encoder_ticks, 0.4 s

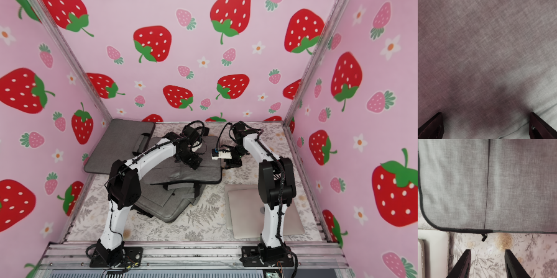R joints 12 115 93 -63 -24 -80, 383 -161 90, 1 42 -91, 100 3 2, 41. L joints -36 129 114 -62 -1 -1, 404 22 82, 20 -13 -97, -56 -83 -1, 89. Camera -92 -88 879, 63 1 -78, 0 -100 -2
2181,3359,3111,1330,1774,1135,41,1643,3512,3348,1343,2041,2036,89

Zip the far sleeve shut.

2189,3375,3076,1370,1777,1149,42,1641,3523,3344,1330,2042,2044,90
